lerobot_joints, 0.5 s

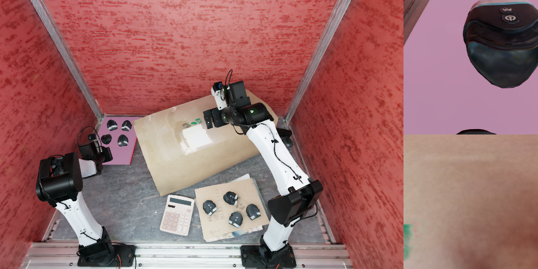R joints 25 101 116 -57 -1 0, 426 -109 338, 68 31 -66, 41 -91 0, 90. L joints 20 114 51 27 1 0, 460 465 26, 77 26 -59, 32 -95 0, 55. Camera -122 -45 878, 64 -1 -77, 0 -100 1
{"right_j1.pos": 24.6, "right_j2.pos": 100.6, "right_j3.pos": 116.1, "right_j4.pos": -56.7, "right_j5.pos": -0.6, "right_j6.pos": 0.2, "right_grip.pos": 98, "left_j1.pos": 19.7, "left_j2.pos": 113.5, "left_j3.pos": 51.1, "left_j4.pos": 26.7, "left_j5.pos": 0.7, "left_j6.pos": -0.4, "left_grip.pos": 60}

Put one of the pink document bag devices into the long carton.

{"right_j1.pos": 24.6, "right_j2.pos": 100.6, "right_j3.pos": 116.1, "right_j4.pos": -56.7, "right_j5.pos": -0.6, "right_j6.pos": 0.2, "right_grip.pos": 99, "left_j1.pos": 19.7, "left_j2.pos": 113.0, "left_j3.pos": 50.8, "left_j4.pos": 26.3, "left_j5.pos": 0.7, "left_j6.pos": -0.2, "left_grip.pos": 15}
